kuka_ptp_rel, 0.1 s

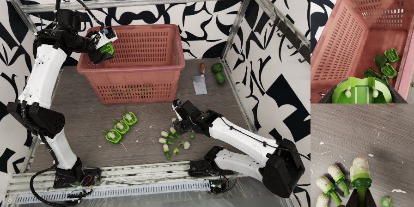R joints 38 53 32 -40 7 16, 193 -178 96, 45 20 -87, 37 -93 -3, 11. L joints -13 107 127 -62 22 58, 437 123 367, 54 -54 -64, -84 -30 -46, 66. Camera -186 -45 841, 57 -3 -82, -7 -100 -2

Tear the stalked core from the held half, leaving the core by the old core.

R: PTP_REL {A1 -0.18, A2 0.32, A3 -1.64, A4 1.89, A5 0.16, A6 -0.42}
R: GRIP(0.0)
L: PTP_REL {A1 0.43, A2 1.39, A3 0.44, A4 1.09, A5 -0.26, A6 -0.45}
L: GRIP(62.6)
